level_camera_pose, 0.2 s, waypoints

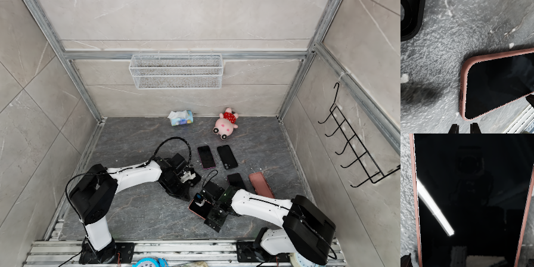R 72 867 254, -13 99 7, 49 0 87, 89. L -59 844 318, 44 86 -25, 76 -51 -40, 11. Camera 888, 0 77 64, 100 0 0
R518717313487599507549500587089 L485711329544586475576449460011

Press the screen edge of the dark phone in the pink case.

R518717313488599506549501587090 L485711329544586475577450460011
